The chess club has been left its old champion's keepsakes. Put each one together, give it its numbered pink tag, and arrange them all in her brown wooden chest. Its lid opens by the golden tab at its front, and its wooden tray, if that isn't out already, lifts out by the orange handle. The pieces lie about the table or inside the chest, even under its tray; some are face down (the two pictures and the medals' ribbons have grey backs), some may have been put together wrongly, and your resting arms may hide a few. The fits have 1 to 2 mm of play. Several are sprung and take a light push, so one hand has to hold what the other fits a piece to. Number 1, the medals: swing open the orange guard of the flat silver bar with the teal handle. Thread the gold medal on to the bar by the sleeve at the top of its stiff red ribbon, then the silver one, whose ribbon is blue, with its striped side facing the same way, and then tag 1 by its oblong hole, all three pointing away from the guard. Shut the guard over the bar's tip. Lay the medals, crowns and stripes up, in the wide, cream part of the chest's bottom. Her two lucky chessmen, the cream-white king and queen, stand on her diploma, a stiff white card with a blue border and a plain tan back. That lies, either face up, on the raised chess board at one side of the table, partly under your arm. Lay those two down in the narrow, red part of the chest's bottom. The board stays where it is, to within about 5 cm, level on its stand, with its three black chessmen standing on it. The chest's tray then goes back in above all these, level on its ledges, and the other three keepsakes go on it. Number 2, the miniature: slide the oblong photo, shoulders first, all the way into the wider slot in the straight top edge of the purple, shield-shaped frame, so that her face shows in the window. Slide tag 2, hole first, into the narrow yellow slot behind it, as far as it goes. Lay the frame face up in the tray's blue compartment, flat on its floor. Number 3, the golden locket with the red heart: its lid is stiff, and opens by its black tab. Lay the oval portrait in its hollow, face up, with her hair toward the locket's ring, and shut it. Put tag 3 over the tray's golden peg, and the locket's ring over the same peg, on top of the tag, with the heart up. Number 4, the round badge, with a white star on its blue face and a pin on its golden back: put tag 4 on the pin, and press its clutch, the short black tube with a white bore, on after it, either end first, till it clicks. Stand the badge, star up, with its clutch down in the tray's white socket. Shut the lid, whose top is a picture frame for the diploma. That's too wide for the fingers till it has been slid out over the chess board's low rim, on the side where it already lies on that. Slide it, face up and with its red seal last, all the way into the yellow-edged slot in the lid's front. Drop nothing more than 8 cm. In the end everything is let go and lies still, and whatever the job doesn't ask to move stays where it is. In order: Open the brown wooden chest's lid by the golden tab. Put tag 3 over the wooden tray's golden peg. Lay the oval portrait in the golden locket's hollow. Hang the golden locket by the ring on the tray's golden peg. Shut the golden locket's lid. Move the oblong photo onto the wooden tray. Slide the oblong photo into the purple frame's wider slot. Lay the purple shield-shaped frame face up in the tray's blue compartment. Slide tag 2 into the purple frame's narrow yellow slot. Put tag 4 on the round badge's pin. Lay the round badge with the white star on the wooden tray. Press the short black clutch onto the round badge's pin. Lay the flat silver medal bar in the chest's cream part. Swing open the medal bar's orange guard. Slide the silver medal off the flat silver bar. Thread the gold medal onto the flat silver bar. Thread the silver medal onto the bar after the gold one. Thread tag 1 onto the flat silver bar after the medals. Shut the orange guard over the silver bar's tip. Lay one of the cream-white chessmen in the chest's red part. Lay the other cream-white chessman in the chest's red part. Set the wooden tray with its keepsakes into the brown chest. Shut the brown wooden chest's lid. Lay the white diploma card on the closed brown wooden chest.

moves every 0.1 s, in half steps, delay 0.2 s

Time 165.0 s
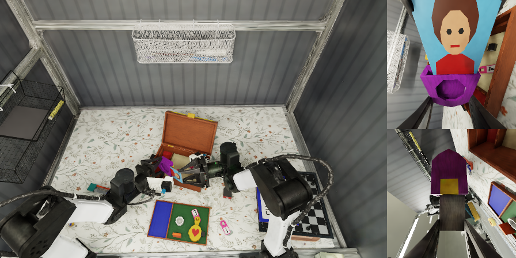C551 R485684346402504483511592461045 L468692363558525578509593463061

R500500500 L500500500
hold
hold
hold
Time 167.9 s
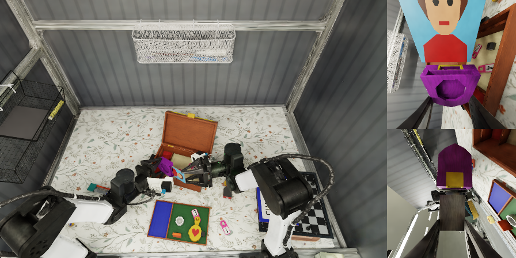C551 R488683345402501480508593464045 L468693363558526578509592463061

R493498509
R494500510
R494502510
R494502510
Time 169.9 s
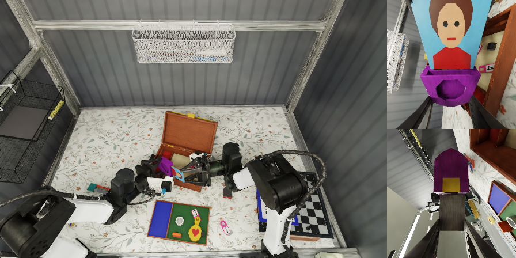C551 R487684346402501480509592462045 L468693363558525578509592463061

R496498500
hold
R500496500
R500494500
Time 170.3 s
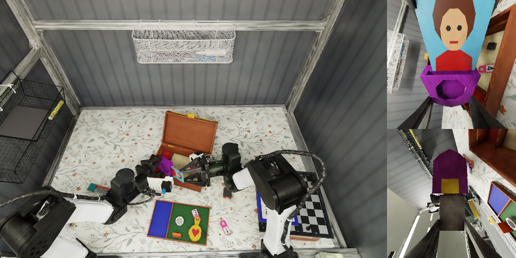C551 R487685346402502480509592461045 L468693363558525578509592463061

R500494500
R500494500
R500494500
R500494500
R500494500
hold
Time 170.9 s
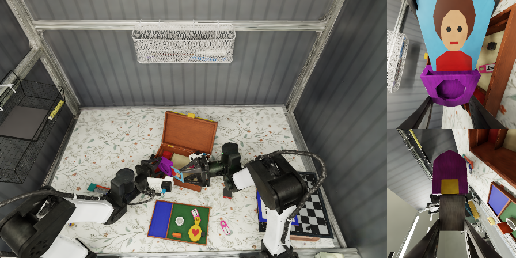C551 R487685347402502481509592462045 L468693363558525578509592463061

hold
hold
hold
R502498496499496503490
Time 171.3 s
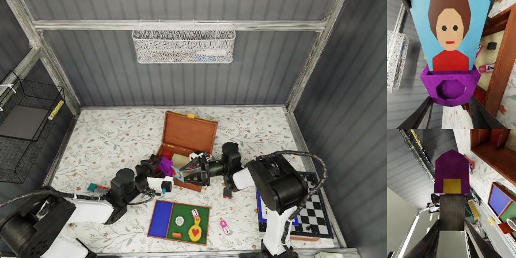C551 R486684347402501481509592462045 L468693363558525578509592463061

R503498494499496503490
R501498495
R499506498
R499508498
R499510498
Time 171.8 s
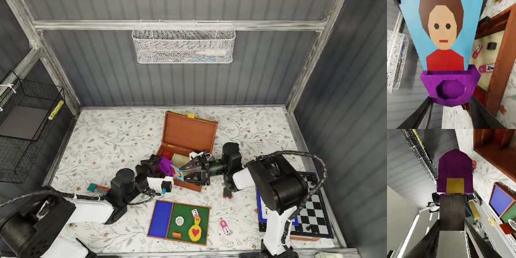C551 R486683347402500481508593464045 L468693363558525578509592463061

R499512498
R498512497
R498512497
R501512497
R501514497
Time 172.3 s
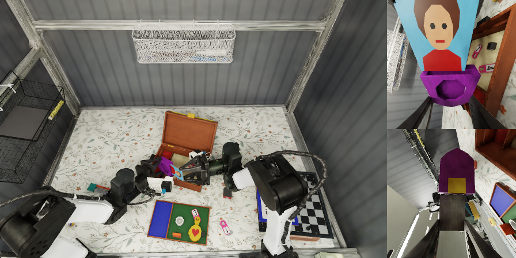C551 R486682347402500480507593464045 L468693363558525578509592463061

R502512499
R500506500
hold
hold
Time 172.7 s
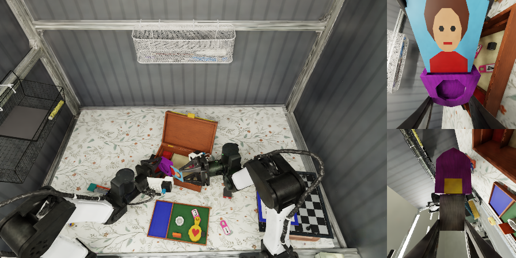C551 R486684346402500479508592462045 L468693363558525578509592463061

hold
R498504504
R494506506
R491506508
R487506510
R491504508
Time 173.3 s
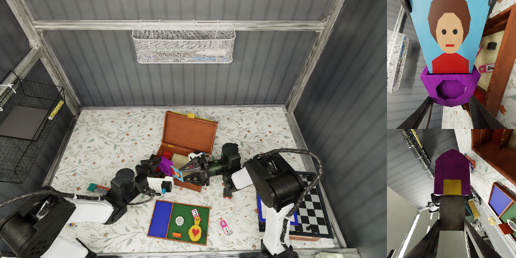C551 R486684347402500479508592463045 L468693363557525578509593463061

R489506509
R489506509
R487506510
R487506513
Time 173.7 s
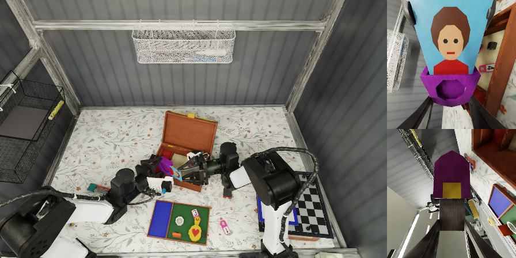C551 R484685348403500478508593463045 L468693363557525578509593463061

R487506513
R488506512
R487506513
R485508514
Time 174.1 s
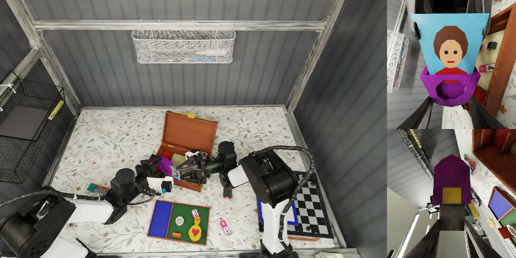C551 R483686349403500477509593463045 L468693363557525578509593463061

R487506513
R487506513
R487508513
R487508513
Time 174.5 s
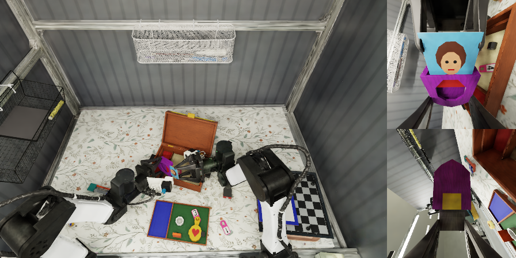C551 R481686351403500477508593463045 L468692363557525578509593463061

R490506511
R494504506
R496504505
R496504505
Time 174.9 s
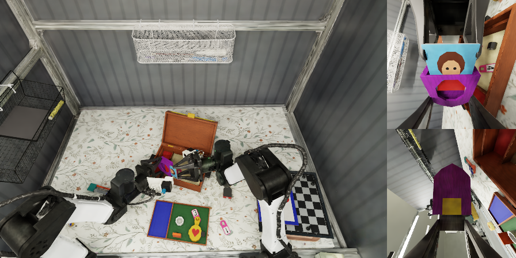C551 R480687352403500477508593463045 L468692363557525578509593463061

R496504505
R498504504
R499502503
hold
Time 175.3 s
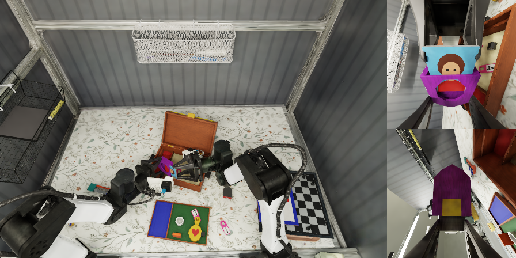C551 R480687352402500478508593463045 L468692363558525578509593463061

hold
hold
R500502500499500498514
R500500500499500498508
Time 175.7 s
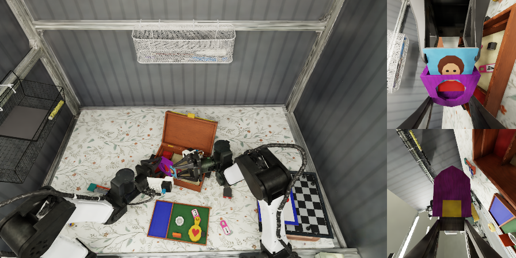C551 R480687352402500479508593463045 L468692363558525578509593463061

R500500500499500498507
hold
R500494500
R500494500
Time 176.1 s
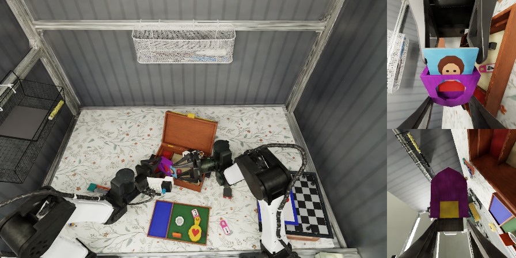C551 R480688352402501479509591460053 L468693363558525578509593463061

R500494500
R510488489504502500500
R517484481503506498500
R519484477503506498500
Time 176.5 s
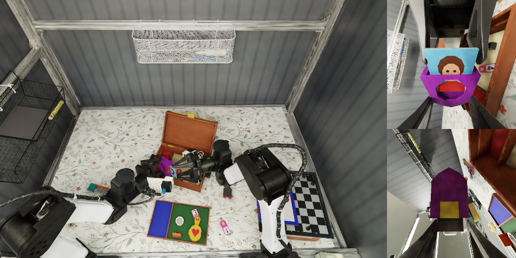C551 R480688352402501479509592462053 L468693363558525578509593463061

R522486478502508499500
R519494484501508497500
R518498483498508497500
R519494484501508497500
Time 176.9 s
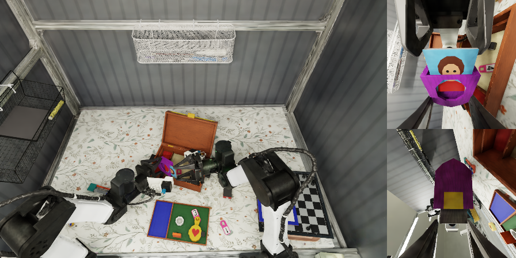C551 R482685349402502481509592463053 L468693363558525578509593463061

R518494487502508499500
R512496488503520494500
R508498490505532488500
R505496492503528489500
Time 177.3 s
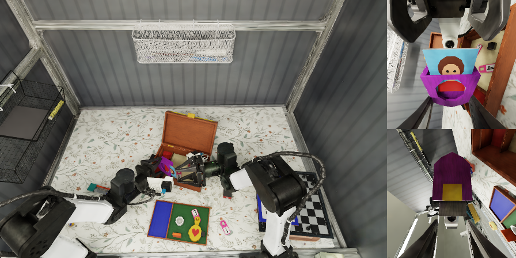C551 R483685347401504485509592463053 L468693363558525578509593463061

R502498499503518494500
R502510503500510496500
R504518500497506495500
R505514497
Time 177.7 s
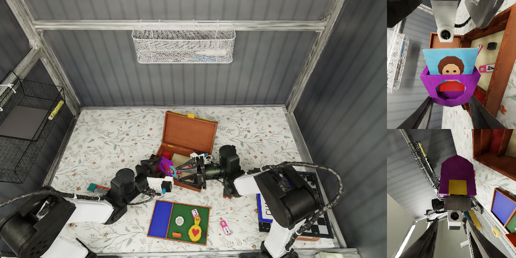C551 R483682347400508497508593465053 L468692363558525578509593463061

R503510494
R503506494
R502500496
R501498497
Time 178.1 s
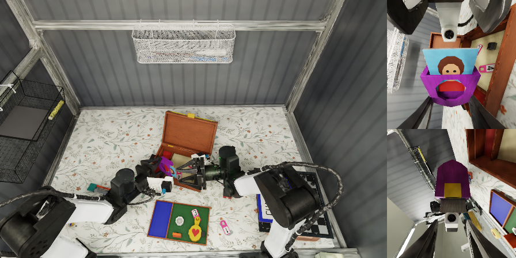C551 R484684347400510498510592463053 L468692363558525578509593463061

R499496498
R499496498
R500496500
R500494500
R500496500
R500496500
hold
R500498500501500502460
R500498500501500502460
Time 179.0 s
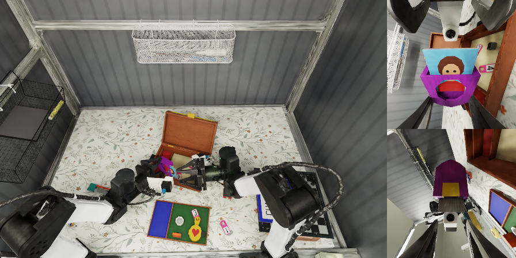C551 R484685346401510498510592463053 L468692363558525578509593463061

R500498500501500502475
R500500500500500500495
hold
hold
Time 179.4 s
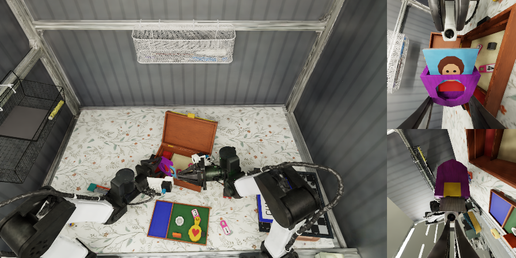C551 R484684346400509498509593464007 L468692363558525578509593463061

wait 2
R496504505
R491504508
R490506511
R487508513
R483508519
R483510522
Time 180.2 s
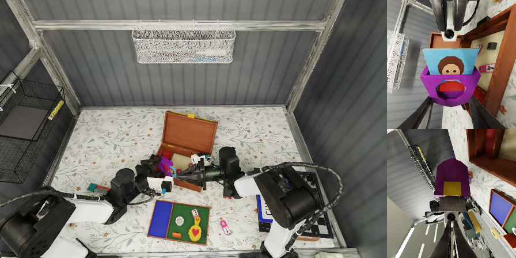C551 R483684346400509498509593464007 L468692363558525578509593463061

R481508523
R481508523
R483508522
R483508522
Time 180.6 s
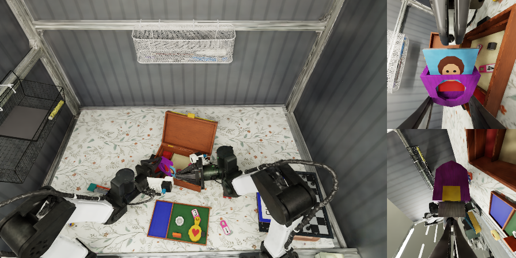C551 R482685348400510497510593464007 L468692363558525578509593463061

R484508524
R483508522
R483508522
R481508523
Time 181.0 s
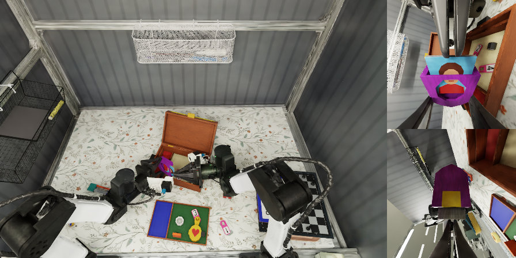C551 R480686349400510497510593464007 L468692363558525578509593463061

R483508522
R481510523
R481510523
R483510522
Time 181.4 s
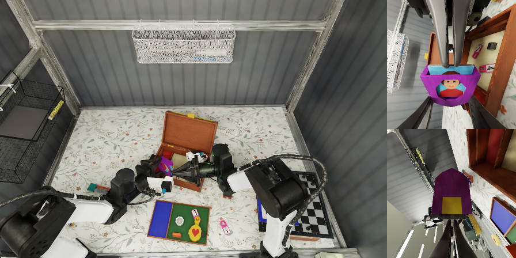C551 R478687351400510497510593464007 L468692363558525578509593463061

R483510522
R483510522
R483510522
R486510520
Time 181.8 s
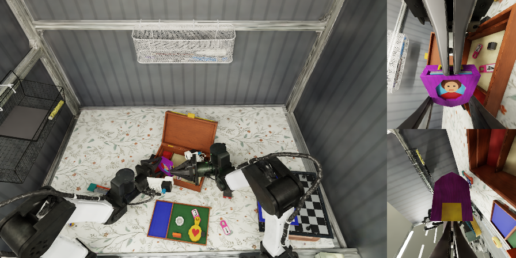C551 R477687352400509497510593464007 L467692364557525578509593463061

R489510516 L507500496
R490510515 L509500495
R490508515 L509500495
R492508514 L509498495
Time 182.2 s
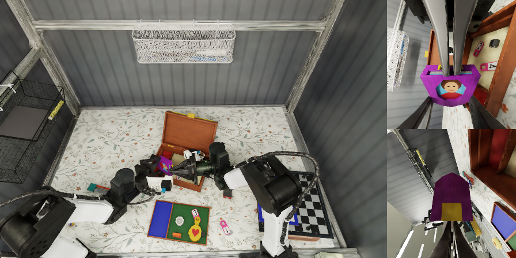C551 R476687353400509497510593465007 L466693364555525579509593464061

R500500500500500500500 L512498493501506497490
R500500500 L514496492501508497490
L514494492501508497490
L514496492501508497490
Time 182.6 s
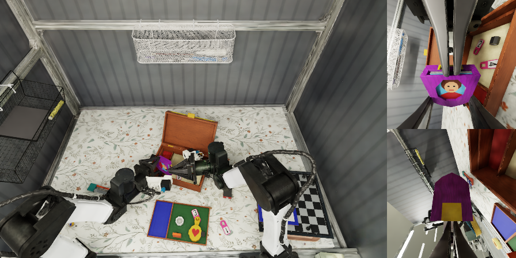C551 R475688354400509496510593464007 L466693365554526580509592463061

L514496492501508497490
L514496492501508497490
L514496492501508497490
L514496492501508497490
L514494492501508497490
R511494491 L514496492501508497490
R524490481 L514496492501508497490
R534488480506496494500 L514496492501508497490
R543484479512492488500 L510496494501506497490
R541486490522484478500 L503496501
R538492501529480471500 L493502504
R538498513532476465500 L485506509499492503490
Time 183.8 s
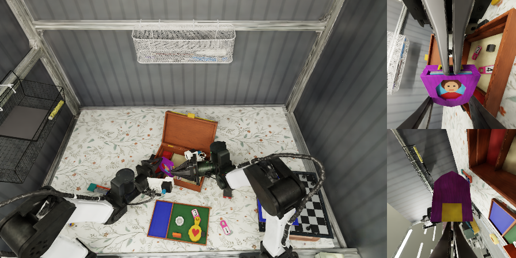C551 R479686351401513493515594468007 L469692362561524576509593463061

R542508517535478461500 L485510506498492504490
R549518515536478458500 L488514503496494505490
R549528508533478457500 L489514502497496506490
R549542501529476455500 L500504484496498498490
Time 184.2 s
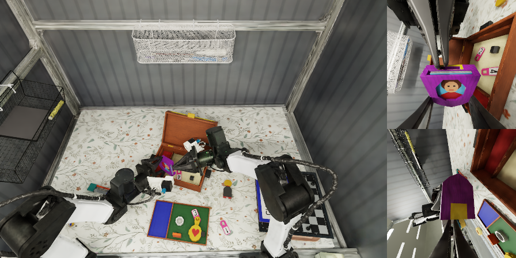C551 R480682356405529486531595490007 L469691363559522577511593464061

R549550489522472455500 L503492470498498489490
R549544485520472456500 L509478453498498478490
R547536486519472458500 L511466444499496470490
R541528483512478470500 L502466464501492474490
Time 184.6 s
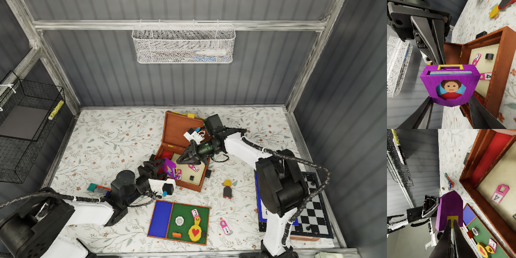C551 R484686361415551486550586512007 L473690357565521573512592463061

R537526485512478470500 L498460466501490469490
R537528488512476470500 L497458464499488468490
R531522489508480474500 L494468474500486472490
R532524491510480473500 L499460468499488468490
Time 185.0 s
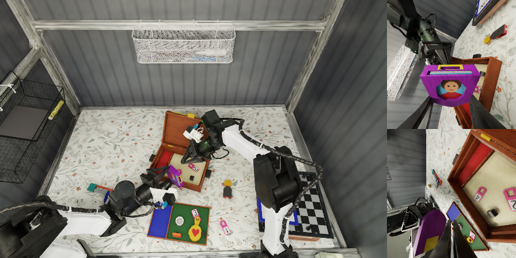C551 R488689363426566486561574528007 L478684348571512569523589461061

R532528488513478471500 L498456469500486465490
R527524486509480476500 L491466477499484470490
R526526489512480474500 L494458471499486468490
R528528493513478471500 L495452468499486463490
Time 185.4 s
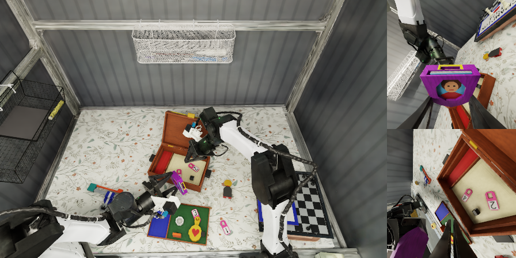C551 R491692366437577488567562541007 L484679338576501565533586460061

R524524490509482476500 L489462478498484469490
R526528494511480472500 L482476497497484479490
R532534495516478468500 L471494522496478489490
R533540501520474463500 L470506527495478496490
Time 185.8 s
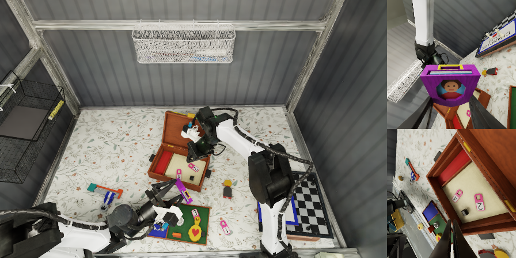C551 R494695368448585493570548552007 L488672329578489562543580459061

R534544503521472462500 L473510525496482498490
R535544505523474463500 L476514521496482500490
R534540506520476467500 L477516520496484500490
R530538503516480472500 L481514518497486502490
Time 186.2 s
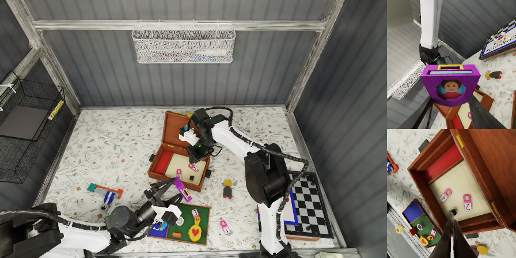C551 R497701371464593500570527566007 L486670331576487564547579460061

R526534494507486480500 L486510515497490502490
R525536487503488482500 L492504510498494501490
R524534486501488483500 L496502505
R521534485501488483500
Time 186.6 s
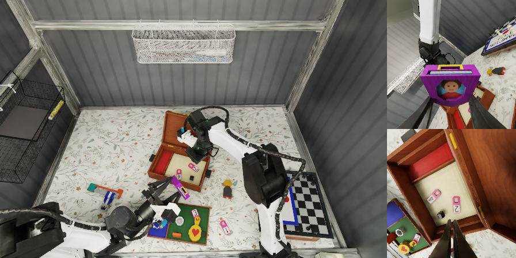C551 R499703374474596509567511573007 L484672333572489569549578462061

R520532486500488484500
R520534486500490484500
R521534485498490485500
R520530479495492487500
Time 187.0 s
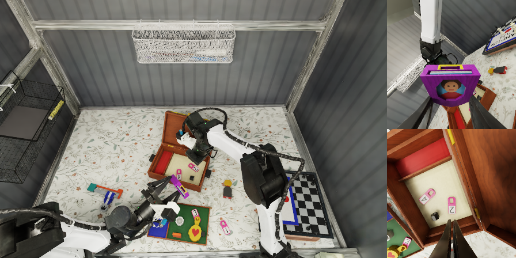C551 R500705375479597514564503577007 L484672333571489569549578462061

R517524478492494491500
R514522476490496494500
R512520474488498495500
R514522473488498495500
